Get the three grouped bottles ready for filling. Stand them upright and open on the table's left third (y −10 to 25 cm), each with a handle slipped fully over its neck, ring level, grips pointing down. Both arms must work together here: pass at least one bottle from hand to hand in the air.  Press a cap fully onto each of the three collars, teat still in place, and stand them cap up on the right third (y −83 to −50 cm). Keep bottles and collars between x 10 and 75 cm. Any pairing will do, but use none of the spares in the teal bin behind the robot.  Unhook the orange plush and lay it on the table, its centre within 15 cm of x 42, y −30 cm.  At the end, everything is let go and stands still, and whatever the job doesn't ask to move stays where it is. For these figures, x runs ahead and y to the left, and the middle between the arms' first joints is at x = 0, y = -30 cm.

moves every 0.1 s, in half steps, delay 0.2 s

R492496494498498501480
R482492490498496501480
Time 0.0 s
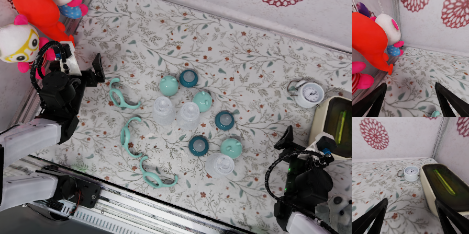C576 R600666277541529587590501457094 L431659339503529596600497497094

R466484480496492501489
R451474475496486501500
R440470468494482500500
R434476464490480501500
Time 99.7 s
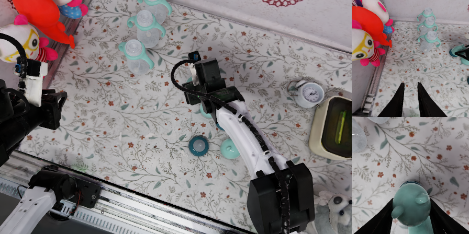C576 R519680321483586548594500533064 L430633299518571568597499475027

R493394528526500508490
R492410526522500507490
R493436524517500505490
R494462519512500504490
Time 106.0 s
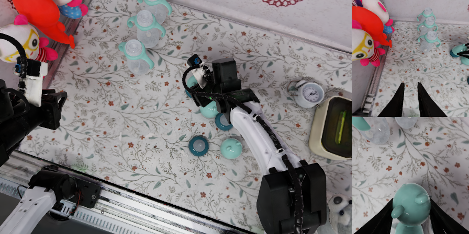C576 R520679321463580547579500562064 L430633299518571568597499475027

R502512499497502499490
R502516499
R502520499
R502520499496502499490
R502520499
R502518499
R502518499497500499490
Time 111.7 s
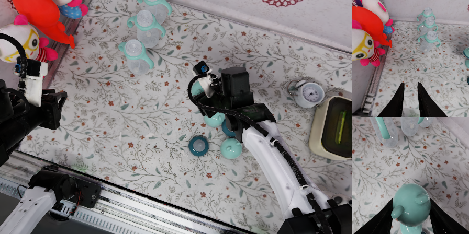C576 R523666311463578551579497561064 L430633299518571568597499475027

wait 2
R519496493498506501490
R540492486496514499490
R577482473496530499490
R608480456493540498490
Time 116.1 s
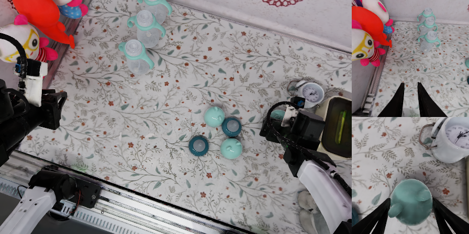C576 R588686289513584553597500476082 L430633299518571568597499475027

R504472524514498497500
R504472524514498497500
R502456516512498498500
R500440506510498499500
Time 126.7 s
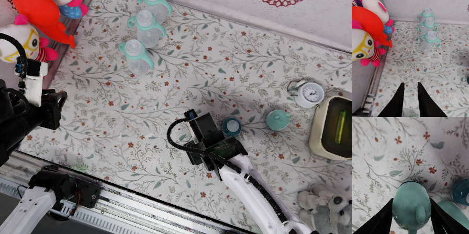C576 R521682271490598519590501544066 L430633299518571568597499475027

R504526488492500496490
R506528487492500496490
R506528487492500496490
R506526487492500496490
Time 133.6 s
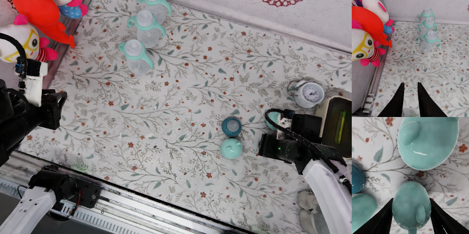C576 R579684270503598520598501479066 L430633299518571568597499475027

R501504497
R501504497
R501504496
R501504496
R501504496
R501504496
R501504496498500501518
R501504496498500501518
R501504496498500501517
R499494503
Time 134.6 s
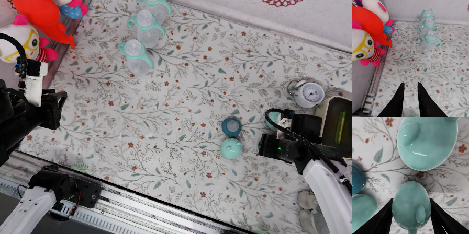C576 R580685270503598519598501478074 L430633299518571568597499475027

R498486511
R498486511
R498486511
R499468509
R500450506
R496416501511498496500
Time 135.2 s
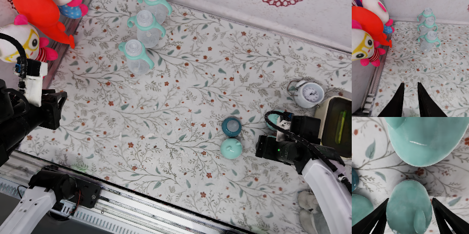C576 R580686268503599517597501477082 L430633299518571568597499475027

R492388494518496496500
R475374488537492491500
R459372487555486489500
R422398476566472490500
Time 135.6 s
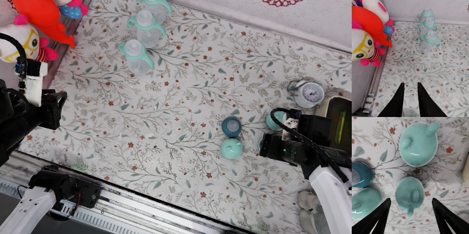C576 R580675269505597524597501478082 L430633299518571568597499475027

R395424473571462492500
R383468482560456496500
R385496492551456499500
R408520503534464501500
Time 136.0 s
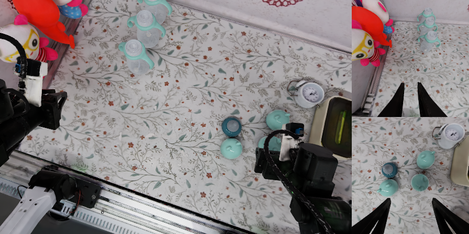C576 R568659263504584555600500492082 L430633299518571568597499475027

R428532506524470502500
R454522514520482502500
R467512516518486502500
R479498518516492503500
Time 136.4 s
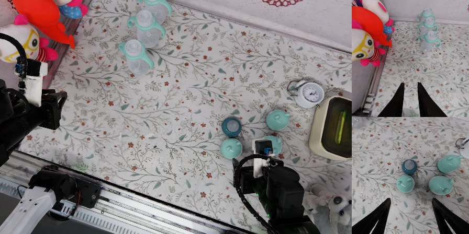C576 R553665259492577564599500512082 L430633299518571568597499475027

R487492517513496502500
R490492514511496502500
R491494510507496502500
R492496507507496502500
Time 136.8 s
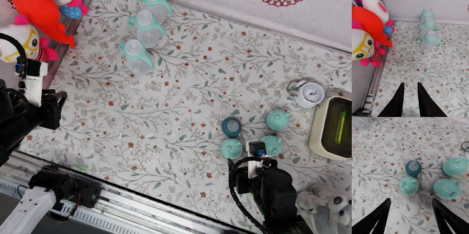C576 R551666260489574566599500516082 L430633299518571568597499475027

R494498506505498502500
R494498506
R495498504
R497498503
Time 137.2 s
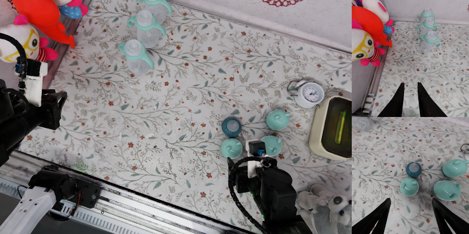C576 R551666260489573568599500516082 L430633299518571568597499475027

hold
hold
hold
hold
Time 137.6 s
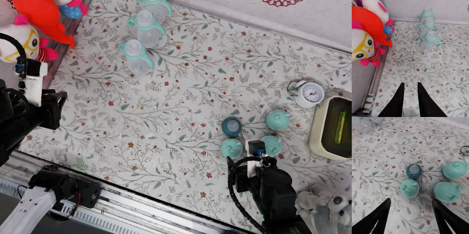C576 R550665261489572569599500516082 L430633299518571568597499475027

hold
R499514503493500498500
R496526508487500498500
R494546519477500495500
R489550529471500495500
R487546543473500495500
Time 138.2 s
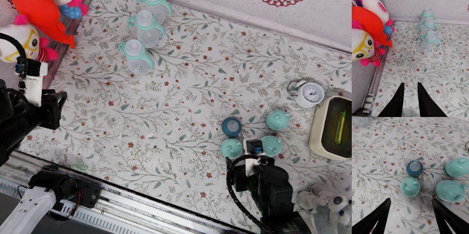C576 R550670260489576564599500517082 L430633299518571568597499475027

R490540550475500496500
R492536545480502497500
R495534540482502496500
R496522531489502498500
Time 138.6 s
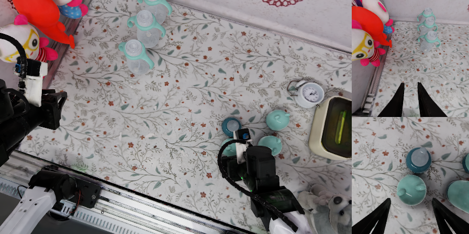C576 R549681264491588547598501518082 L430633299518571568597499475027

R497512527493502498500
R498500518
R497492516
R498490513
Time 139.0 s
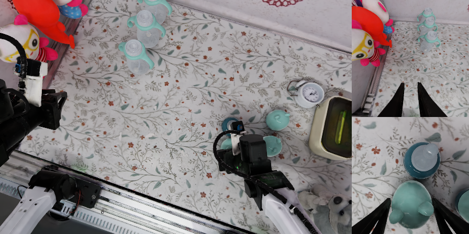C576 R548687267492592540598501517082 L430633299518571568597499475027

R498490513
R498490513
R498490511
R499492509501500497460
R501498502499500498460
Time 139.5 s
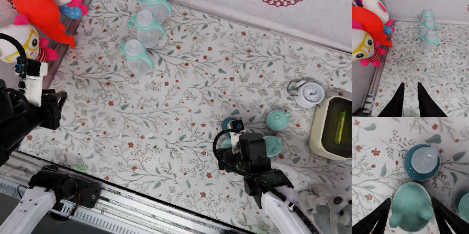C576 R548687268492591540598501517082 L430633299518571568597499475027

R503502497497500499460
R502502495497500499460
R502502495497500499460
R503488497
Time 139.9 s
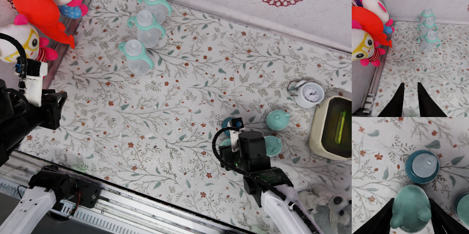C576 R547686270492591541598501517066 L430633299518571568597499475027

R503476497
R503444501502502499490
R504416505509502501490
R508398518520504502490
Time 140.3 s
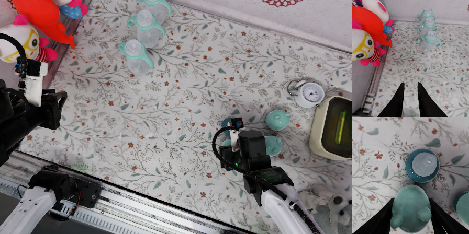C576 R547685269492592539598501517066 L430633299518571568597499475027

R516396526527506503490
R519424529524506502490
R524446532522508503490
R521468531518506502490
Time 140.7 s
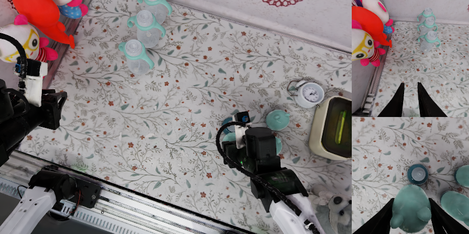C576 R547671273491587548599501517066 L430633299518571568597499475027

R516476533517504500490
R509478531517502500490
R505480526515500501490
R505482520513500500490
